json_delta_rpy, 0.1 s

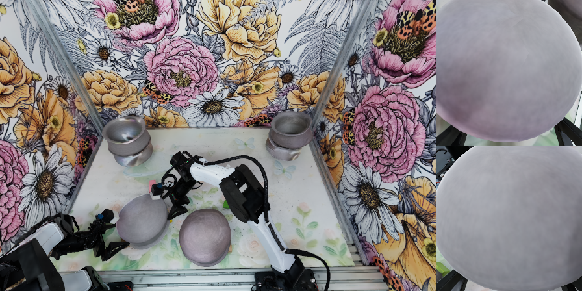R 267 111 67, -42 66 -63, 88 46 -11, 93. L 177 259 67, 35 -72 -60, -85 -52 13, 93. Camera -121 -67 862, 66 -4 -75, -6 -100 0

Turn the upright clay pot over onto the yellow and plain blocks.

{"left": {"position": {"x": -0.2, "y": -0.2, "z": -0.3}}}
